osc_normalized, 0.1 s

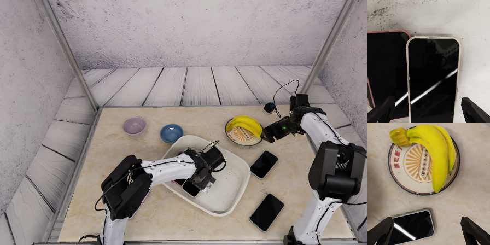R 456 -324 133, 42 26 -87, 52 -86 -1, 87. L 282 9 51, 35 1 -94, -55 -81 -21, 87. Camera -146 37 885, 66 2 -75, 1 -100 -2

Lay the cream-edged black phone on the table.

[0.000, 0.000, 0.000, 0.000, 0.000, 0.000, -1.00, 0.000, 0.000, -0.019, 0.002, 0.003, -0.001, -1.00]
